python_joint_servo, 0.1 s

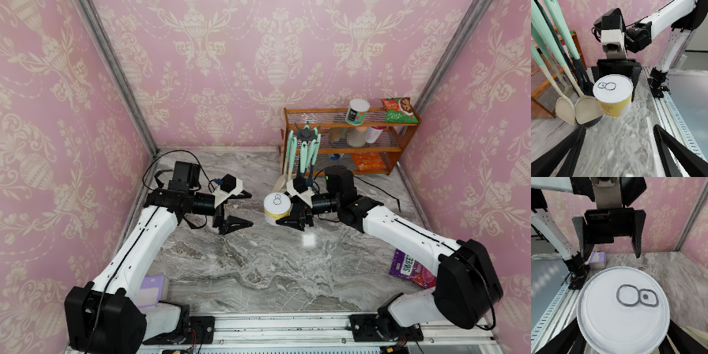R joints 30 83 57 -2 -58 -22, 258 11 244, -2 97 -25, 100 0 -6, 73. L joints -10 73 65 -46 67 50, 244 99 275, 5 -95 -31, -100 -6 2, 89. Camera -121 60 857, 63 -1 -77, -1 -100 1
right.servo_j([0.531, 1.456, 1.001, -0.031, -1.006, -0.382])
right.gripper.move(0.073)
left.servo_j([-0.181, 1.275, 1.128, -0.794, 1.170, 0.880])
left.gripper.move(0.089)

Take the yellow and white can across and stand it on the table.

right.servo_j([0.555, 1.457, 0.981, 0.049, -1.028, -0.379])
right.gripper.move(0.062)
